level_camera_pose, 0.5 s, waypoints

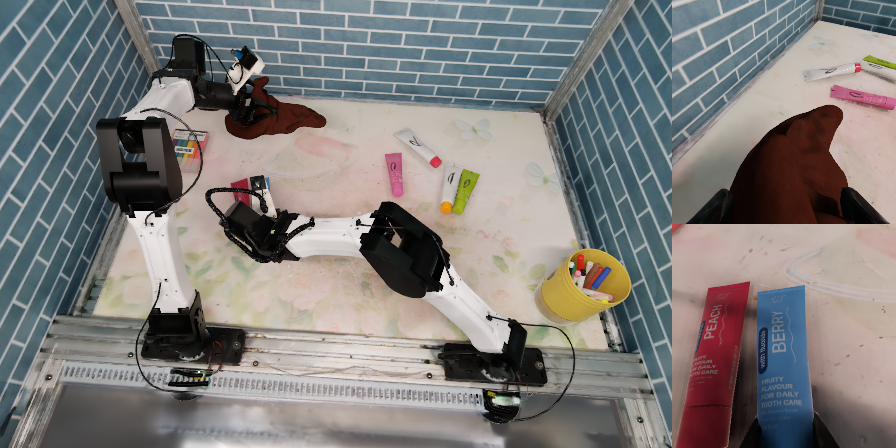R -151 800 498, -16 62 77, 98 -1 21, 27. L -149 641 712, 82 44 36, 41 -2 -91, 65. Camera 830, 2 86 51, 100 -2 0
R462700374484562577598499521027 L463660428582544536541498409065

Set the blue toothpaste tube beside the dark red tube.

R463705375489560579599498515010 L463660428582543536541498409032
